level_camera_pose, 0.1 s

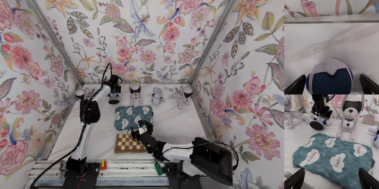R -24 680 296, -40 29 87, 90 -1 43, 96. L -281 743 677, -25 79 56, 97 20 14, 95. Camera 796, 0 77 64, 100 0 0
R494670324460529587590499543096 L430686419475579556597520514095

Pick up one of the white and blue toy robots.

R494670324460529587590499543097 L429687420476580555597520513095
